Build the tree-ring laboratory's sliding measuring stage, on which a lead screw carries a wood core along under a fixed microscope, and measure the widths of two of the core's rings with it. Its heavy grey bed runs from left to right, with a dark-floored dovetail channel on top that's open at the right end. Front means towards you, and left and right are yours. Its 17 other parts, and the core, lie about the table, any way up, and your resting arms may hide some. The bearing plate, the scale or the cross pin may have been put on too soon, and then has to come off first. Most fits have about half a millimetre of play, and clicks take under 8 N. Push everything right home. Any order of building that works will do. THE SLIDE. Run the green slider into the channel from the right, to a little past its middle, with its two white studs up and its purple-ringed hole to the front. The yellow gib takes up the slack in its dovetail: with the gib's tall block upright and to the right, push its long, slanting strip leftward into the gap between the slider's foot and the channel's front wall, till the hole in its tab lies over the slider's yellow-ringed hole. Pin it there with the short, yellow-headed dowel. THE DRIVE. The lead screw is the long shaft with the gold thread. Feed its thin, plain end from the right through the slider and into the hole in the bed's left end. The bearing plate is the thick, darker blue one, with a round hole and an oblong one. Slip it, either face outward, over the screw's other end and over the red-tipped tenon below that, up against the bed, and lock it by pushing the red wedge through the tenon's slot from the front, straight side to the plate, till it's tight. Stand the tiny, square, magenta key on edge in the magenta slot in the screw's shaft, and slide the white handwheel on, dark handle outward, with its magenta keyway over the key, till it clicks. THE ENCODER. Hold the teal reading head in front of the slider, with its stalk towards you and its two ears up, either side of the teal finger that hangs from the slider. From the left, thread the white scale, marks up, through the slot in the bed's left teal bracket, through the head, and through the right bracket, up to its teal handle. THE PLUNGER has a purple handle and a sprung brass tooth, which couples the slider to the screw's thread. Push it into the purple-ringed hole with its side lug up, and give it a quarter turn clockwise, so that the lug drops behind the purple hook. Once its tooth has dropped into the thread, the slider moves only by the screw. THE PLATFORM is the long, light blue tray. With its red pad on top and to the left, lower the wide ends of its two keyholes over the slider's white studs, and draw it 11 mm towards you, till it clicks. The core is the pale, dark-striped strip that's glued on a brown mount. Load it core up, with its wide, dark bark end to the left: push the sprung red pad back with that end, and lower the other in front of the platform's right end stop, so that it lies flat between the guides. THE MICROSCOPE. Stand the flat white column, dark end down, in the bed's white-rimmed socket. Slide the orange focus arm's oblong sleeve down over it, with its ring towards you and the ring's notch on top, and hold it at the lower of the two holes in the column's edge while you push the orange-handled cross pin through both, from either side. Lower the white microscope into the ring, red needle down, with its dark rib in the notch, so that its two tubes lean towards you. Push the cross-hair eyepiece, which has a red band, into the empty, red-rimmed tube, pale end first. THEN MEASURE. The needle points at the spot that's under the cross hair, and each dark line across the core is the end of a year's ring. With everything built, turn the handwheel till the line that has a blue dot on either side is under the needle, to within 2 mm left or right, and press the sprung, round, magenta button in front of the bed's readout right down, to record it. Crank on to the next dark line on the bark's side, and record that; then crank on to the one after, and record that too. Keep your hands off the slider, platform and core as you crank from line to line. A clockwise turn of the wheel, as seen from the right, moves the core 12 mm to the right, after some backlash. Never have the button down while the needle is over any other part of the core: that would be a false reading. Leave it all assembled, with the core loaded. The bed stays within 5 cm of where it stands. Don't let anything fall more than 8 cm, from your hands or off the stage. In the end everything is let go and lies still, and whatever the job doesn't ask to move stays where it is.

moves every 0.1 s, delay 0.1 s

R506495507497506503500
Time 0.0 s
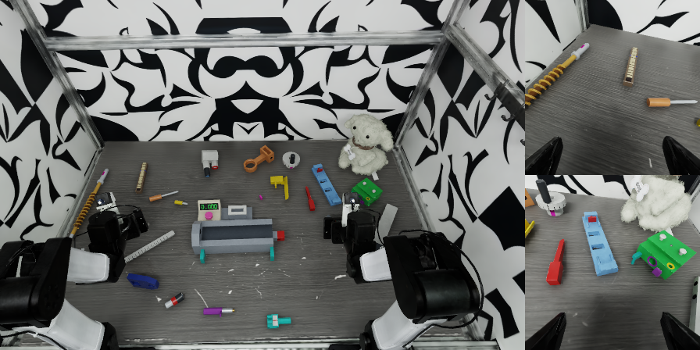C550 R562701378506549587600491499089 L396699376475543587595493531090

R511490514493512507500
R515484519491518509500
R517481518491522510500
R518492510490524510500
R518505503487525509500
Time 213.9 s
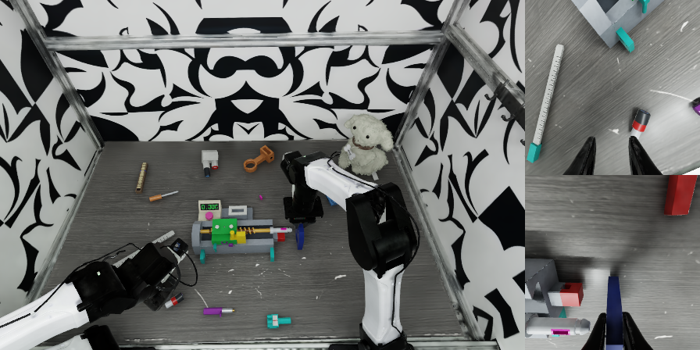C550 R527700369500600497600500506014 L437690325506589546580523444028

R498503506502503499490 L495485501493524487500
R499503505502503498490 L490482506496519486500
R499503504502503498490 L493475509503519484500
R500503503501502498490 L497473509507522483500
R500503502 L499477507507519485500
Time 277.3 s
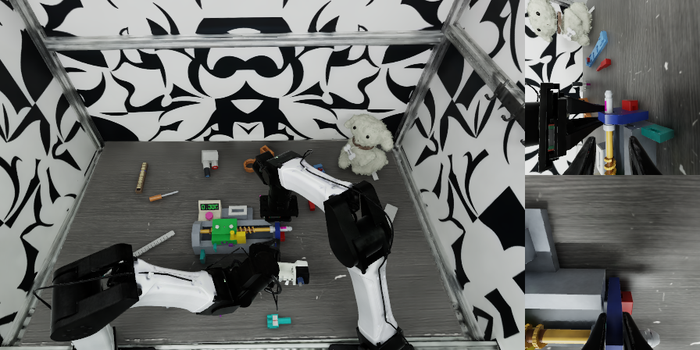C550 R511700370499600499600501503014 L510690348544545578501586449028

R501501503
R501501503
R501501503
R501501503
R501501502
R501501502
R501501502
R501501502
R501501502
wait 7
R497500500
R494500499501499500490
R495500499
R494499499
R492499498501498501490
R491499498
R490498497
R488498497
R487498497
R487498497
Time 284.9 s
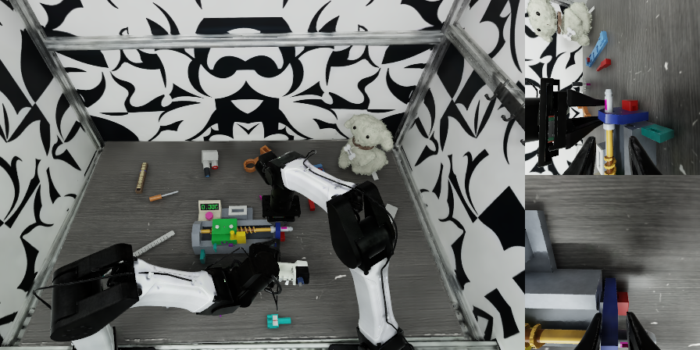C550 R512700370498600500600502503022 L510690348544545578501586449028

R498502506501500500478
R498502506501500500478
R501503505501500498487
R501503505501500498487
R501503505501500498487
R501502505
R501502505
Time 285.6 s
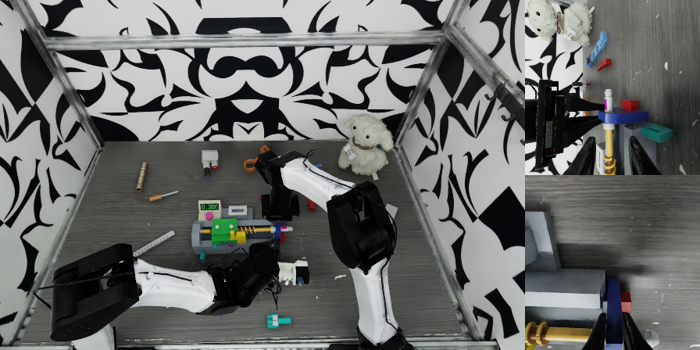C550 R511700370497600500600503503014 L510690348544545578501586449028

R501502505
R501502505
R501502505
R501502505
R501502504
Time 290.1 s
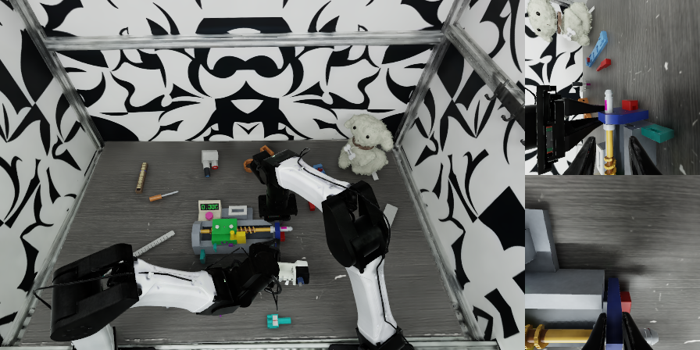C550 R511700370502600500600498506014 L510690348544545578501586449028

R496500500
R499500500500500501490
R502500500
R502500500
hold
R502500500500500499514
R502500500500500499514
R502500500500500499512
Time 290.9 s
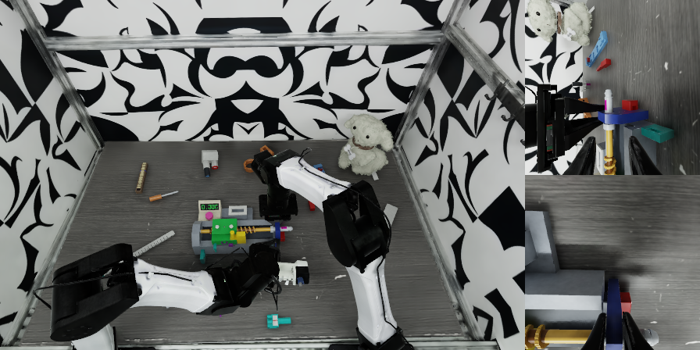C550 R511700372501600502600499505020 L510690348544545578501586449028

R501500488495499499500
R499501481493498499500
R500501481493498499500
R500500483493499499500
R499498487495499500500
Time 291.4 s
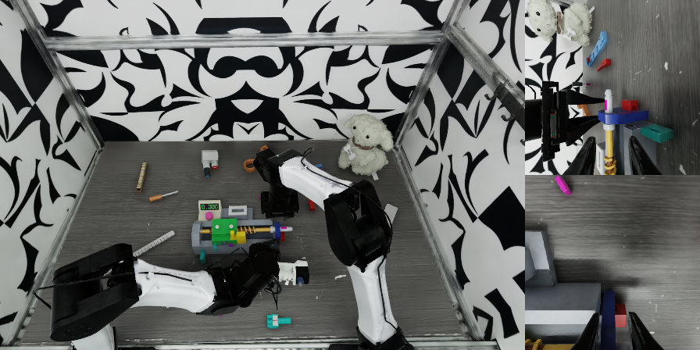C550 R512700374501600504600498503026 L510690348544545578501586449028

R498497492497499500500
R498497496
R499497500
R499497502
R499497503
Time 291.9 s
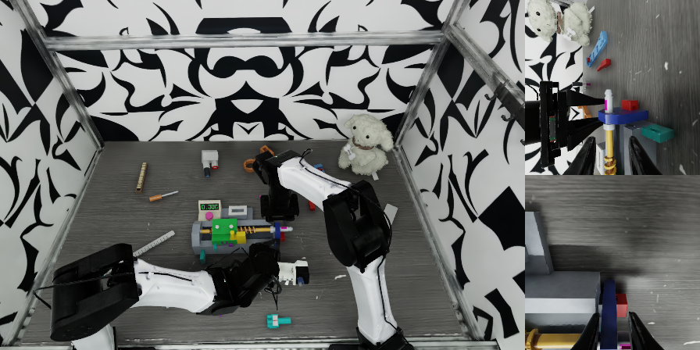C550 R512701371502600500600498504026 L510690348544545578501586449028

R499497503
R499497503
R499497503
R499497503
R499497503
R499498502
R500499502
R500495502
R501491503
R501489503
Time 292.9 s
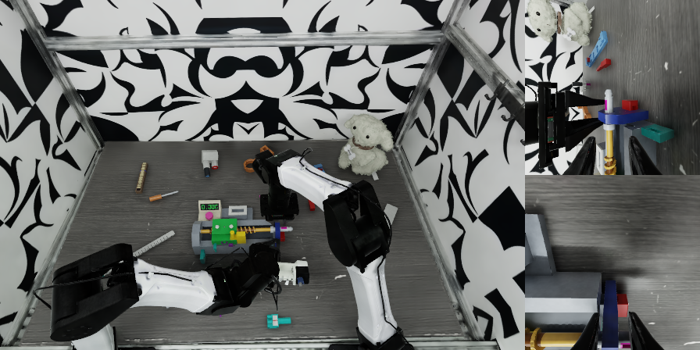C550 R512700372502600501600498504026 L510690348544545578501586449028

R503489501
R503495500
R502499501
R501504500
R500509499
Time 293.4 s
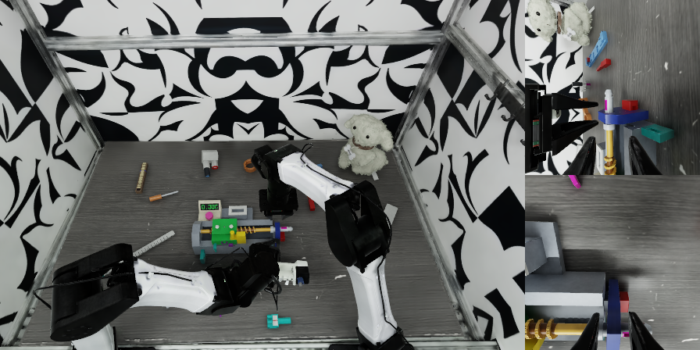C550 R511696373500600503600499504026 L510690348544545578501586449028

R501514498
R501516498
R501516498497499499500
R501516497497499498500
R502516496497499498500
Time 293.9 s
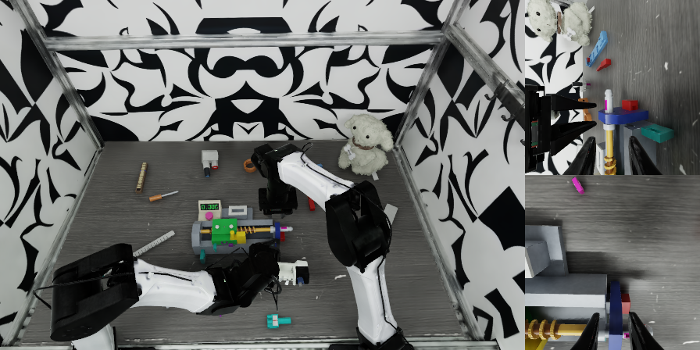C550 R510696374500600504600500504026 L510690348544545578501586449028

R502516496497499498500
R502516495496499498500
R503516495496499498500
R502514495497499498500
R502511496497500498500
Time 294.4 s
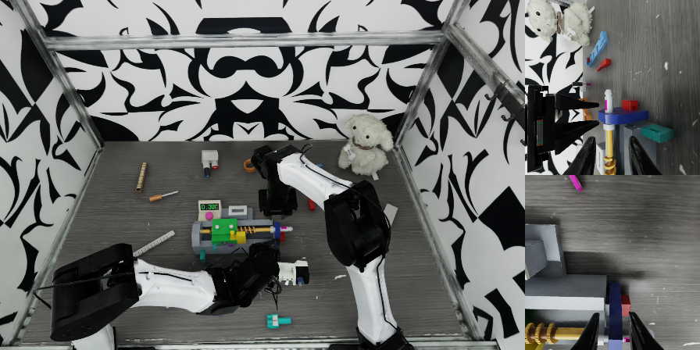C550 R511698373500600502600499505026 L510690348544545578501586449028

R500505499
hold
R499498501
R499496501
R499496501
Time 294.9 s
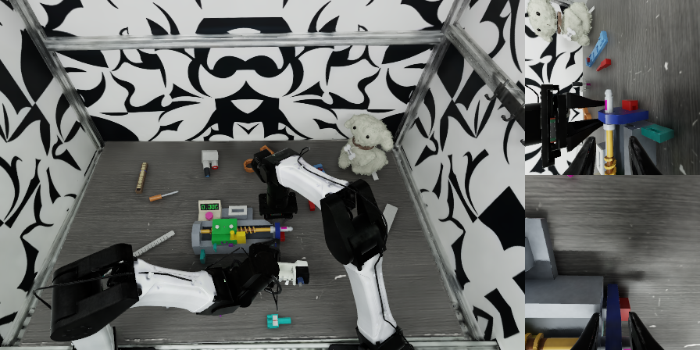C550 R511701372502600500600498505026 L510690348544545578501586449028

R499497501
R500497501
R500497501
R500498500
hold
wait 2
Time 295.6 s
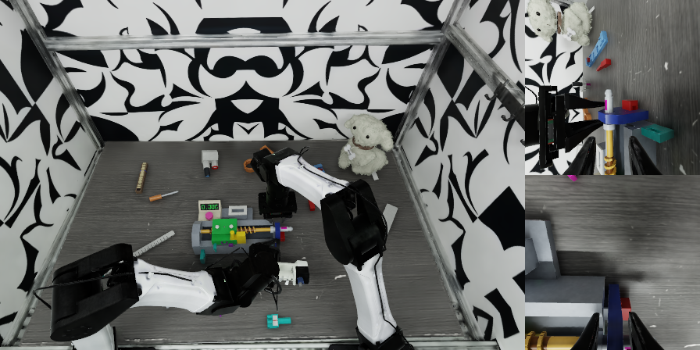C550 R511700373502600500600498505026 L510690348544545578501586449028

R501499500500500500474
R501499500500500500474
R500499500501500500488
R500499500500500500488
R500499500500500500488
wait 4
R499499500
R497499500500500501490
R496499499
R494499499500501502490
R493499499
R492499499
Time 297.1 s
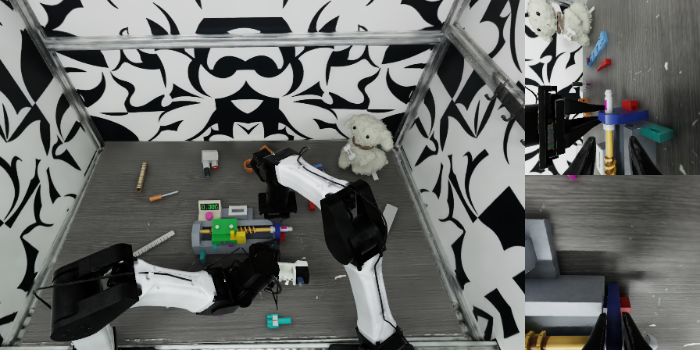C550 R511700373502600500600498505013 L510690348544545578501586449028

R491498499
R490498499
R489498499500501503490
R488498499500501504490
R489498499499501504490
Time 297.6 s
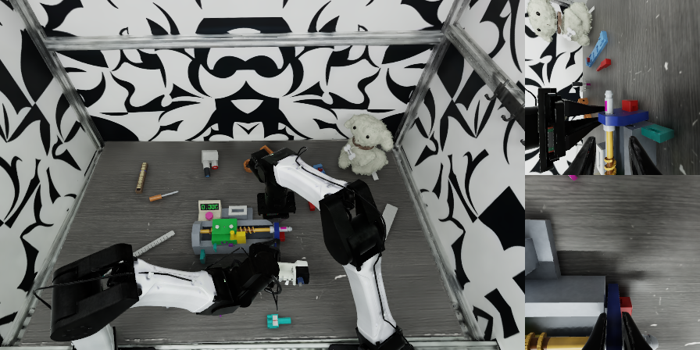C550 R510700372503600501600497505013 L510690348544545578501586449028

R489498499499501504490
R489498499499500504490
R489498499500500504490
R490498499500500504490
R490498499500500504490
R490498499500500504490
R490498499500500504490
R491498499500500503490
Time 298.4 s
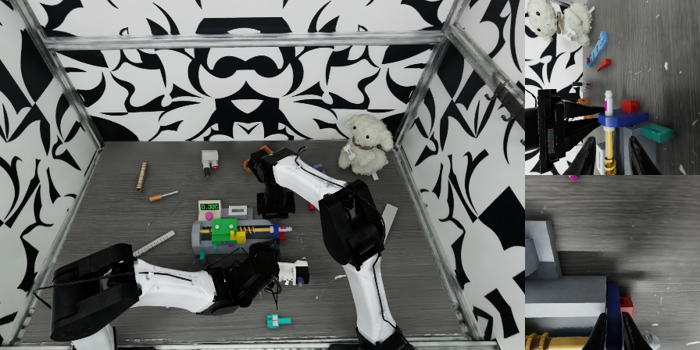C550 R510700372503600501600497504013 L510690348544545578501586449028

R491498499500500503490
R492498499500500503490
R492498499500500503490
R493499499500500503490
R493498499500500503490
R493499499499500503490
R494499498
R494499498
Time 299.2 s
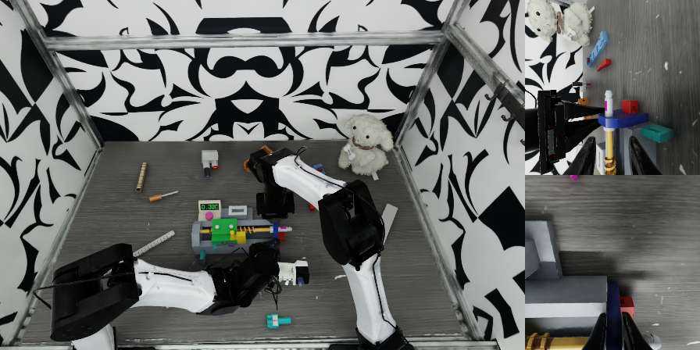C550 R509700372503600501600497503013 L510690348544545578501586449028

R495499498
R495498498
R495499498
R495499498
R495499498
R495499498
R495499498
R495499498
R498499500500500502490
R501500501500501501490
R503500501500501500490
R506501502
R505501502
R505501502
R505501502500501499523
R505501502500501499524
R506501502500501499519
R515504504501501495500
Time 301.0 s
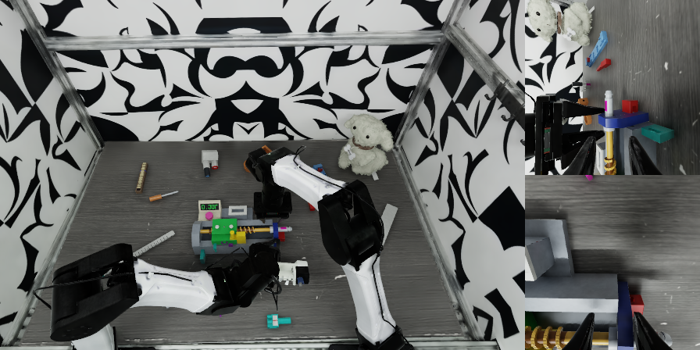C550 R507699372499600500600501503036 L510690348544545578501586449028

R515504503501501494500
R515504503501500494500
R514504503501500494500
R514504503501500495500
R512504503501500495500
R510503502501500496500
R509502501501500496500
R507502500500500497500
R504500500
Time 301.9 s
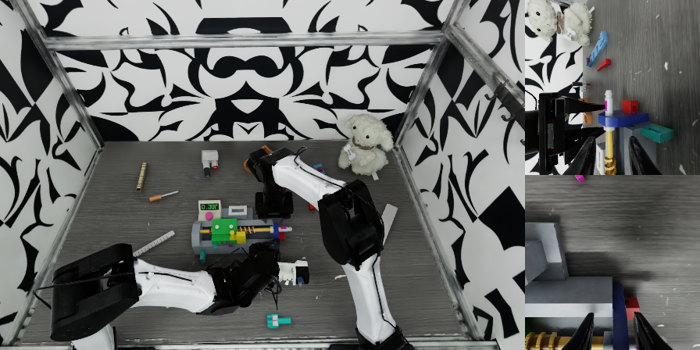C550 R508700373501600501600499502036 L510690348544545578501586449028

R502499500
hold
hold
hold
R502493498499499499500
R504486498
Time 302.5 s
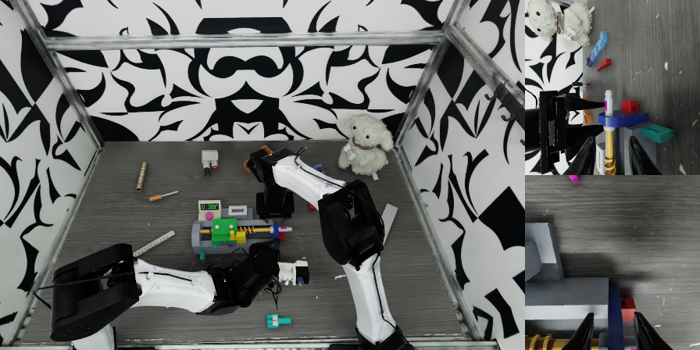C550 R509700373503600501600497503036 L510690348544545578501586449028

R507482501
R509479504
R513482507501499500500
R514484509
R515488517502497500500
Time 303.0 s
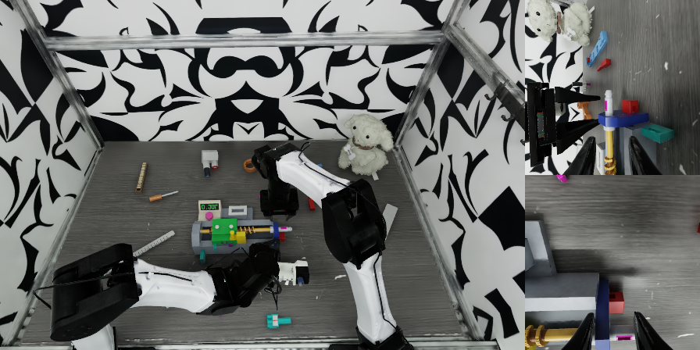C550 R513697373504600498600496503036 L510690348544545578501586449028

R516491523502497501500
R520496530502496501493
R524506533499496500493
R520513526497496499500
R522518524496495499500
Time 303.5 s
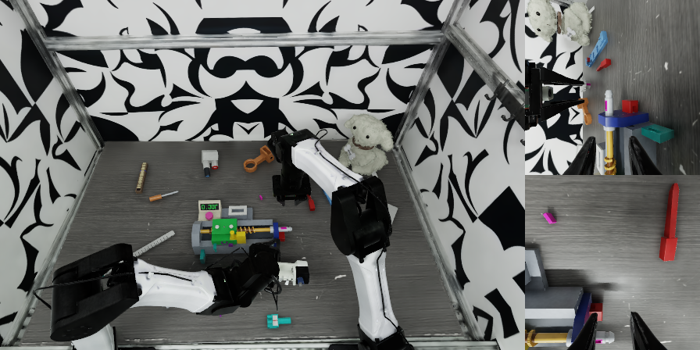C550 R521693384503600503600497504030 L510690348544545578501586449028

R524516522497494499500
R524513525498494500500
R524515527498495500500
R520517524498496500500
R515518519497496500500
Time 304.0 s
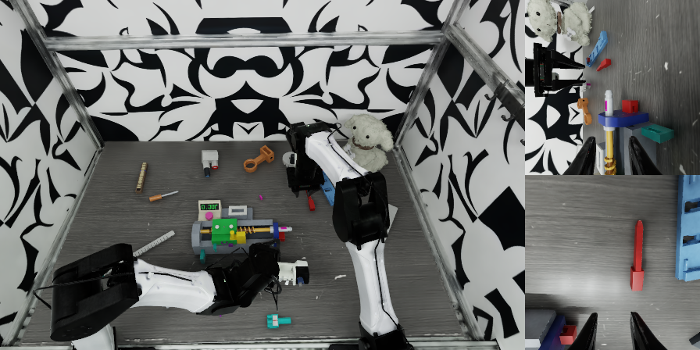C550 R531696394503600502600497507030 L510690348544545578501586449028

R510516512497496500500
R507514510497497500500
R505513509498497500500
R504514509
R504515507
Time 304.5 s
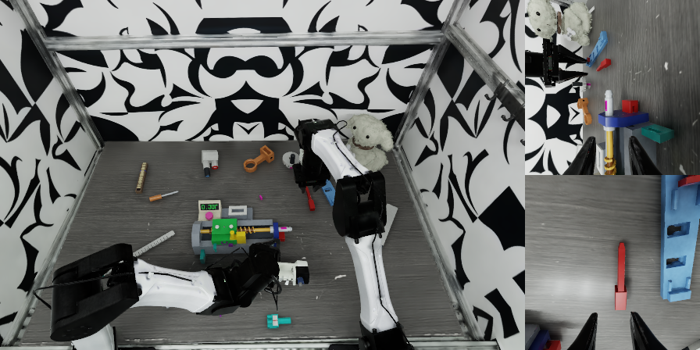C550 R537700401503600502599497511030 L510690348544545578501586449028

R504514506
R504514507
R504513507
R503513507
R502512504
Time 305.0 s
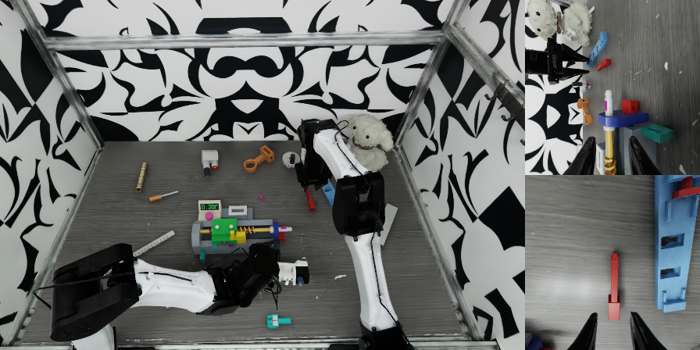C550 R539702403503600502599496512030 L510690348544545578501586449028

R500511502
R499510500
R499510500
R499509500
R499506500
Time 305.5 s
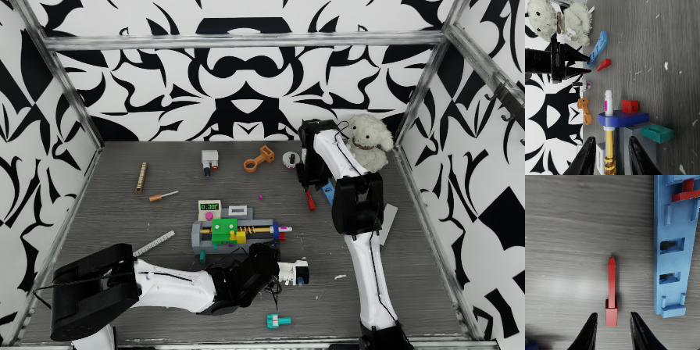C550 R539704404504600500599496512030 L510690348544545578501586449028

R499502500
hold
R499498501
R499498501
R499498501
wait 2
R496493502507499502500
R492488504515498503500
R494484507522498504500
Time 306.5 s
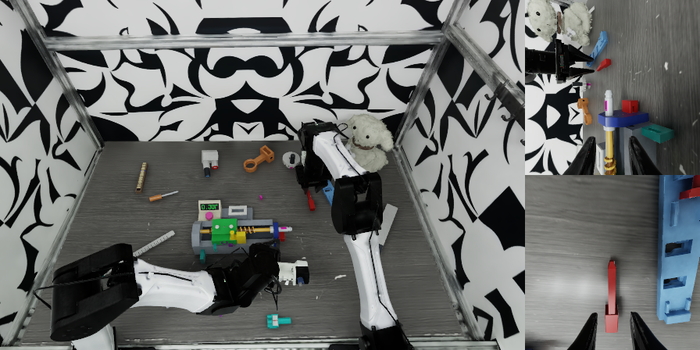C550 R540707403504600499599496512030 L510690348544545578501586449028

R494472519531499506500
R494469528529499506500
R493474527522499505500
R493483522514499503500
R495490511508499501500
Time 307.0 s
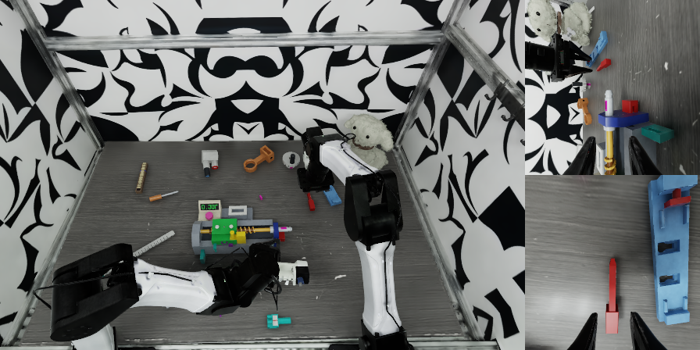C550 R539703404500598519599498512030 L510690348544545578501586449028

R497492505505500501500
R498492502504500501500
R499492501503500501500
R499490502503500501500
R499490503
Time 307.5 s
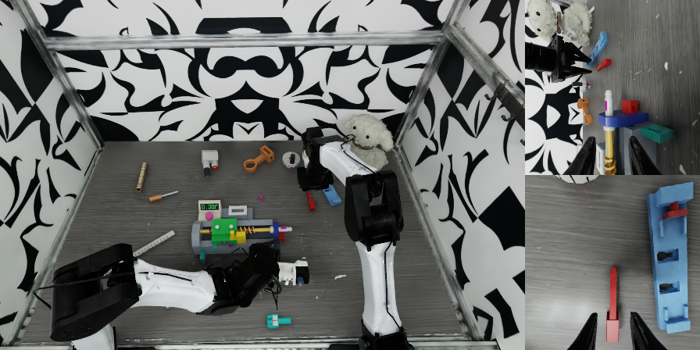C550 R539703406499597523599498512030 L510690348544545578501586449028

R499494501
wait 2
R501503499
R500502499
R500502499
R500502499
R500502499
R500502499
R500502499
R501502499
R499511502500500499500
R498519504
R498523506
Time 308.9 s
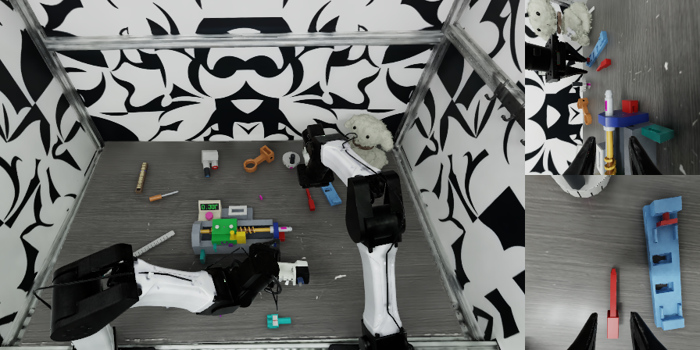C550 R539701406498597525599499512030 L510690348544545578501586449028

R497526507
R498528507
R498530505499500499500
R499528504
R499524503
